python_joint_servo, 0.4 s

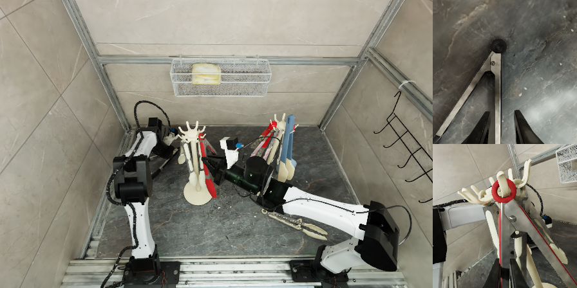R joints 56 87 63 22 -1 21, 278 106 334, 56 83 -2, 77 -53 -36, 12. L joints 3 126 104 -52 10 31, 494 303 64, 28 -16 -95, -50 -87 0, 28. Camera -115 85 886, 64 -2 -77, -1 -100 1
right.servo_j([0.977, 1.519, 1.105, 0.389, -0.015, 0.371])
right.gripper.move(0.012)
left.servo_j([0.060, 2.195, 1.808, -0.909, 0.176, 0.550])
left.gripper.move(0.028)

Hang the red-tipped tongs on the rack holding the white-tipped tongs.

right.servo_j([0.977, 1.519, 1.100, 0.389, -0.015, 0.372])
right.gripper.move(0.000)
